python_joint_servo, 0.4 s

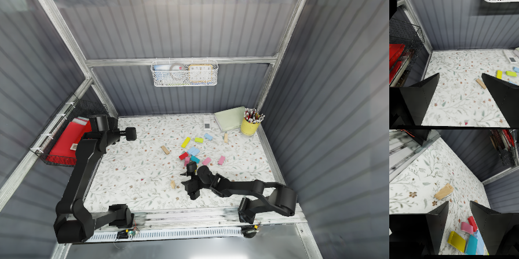R joints 57 78 22 28 -9 -55, 174 13 103, 34 82 -46, 73 7 68, 41. L joints 0 70 76 -44 0 1, 355 307 308, 79 1 -61, 0 -100 -2, 86. Camera -129 -53 892, 63 -1 -78, -4 -100 -2
right.servo_j([1.000, 1.353, 0.375, 0.495, -0.157, -0.956])
right.gripper.move(0.041)
left.servo_j([0.007, 1.213, 1.320, -0.764, -0.008, 0.020])
left.gripper.move(0.086)

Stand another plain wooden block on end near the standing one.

right.servo_j([1.004, 1.289, 0.446, 0.283, -0.105, -1.198])
